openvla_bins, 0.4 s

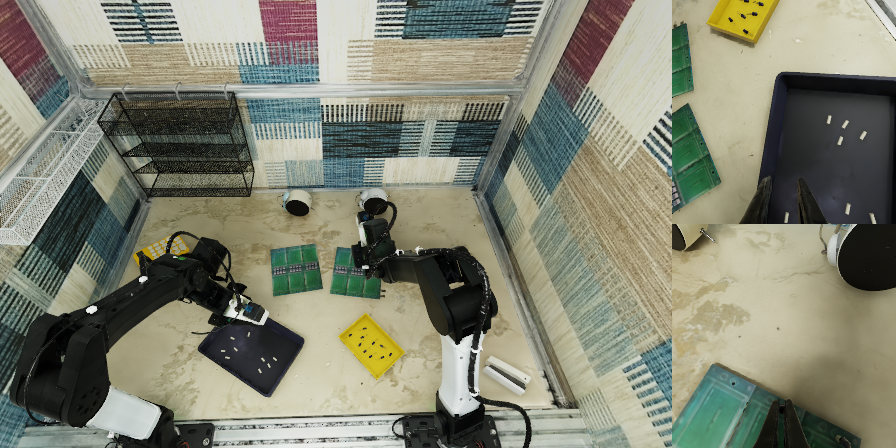R 78 68 1043, -21 -12 97, 96 -22 18, 4. L -192 224 832, 61 56 57, -37 83 -43, 19. Camera 884, -1 -63 -77

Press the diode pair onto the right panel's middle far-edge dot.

129 131 132 125 128 128 0 128 128 128 128 128 128 50
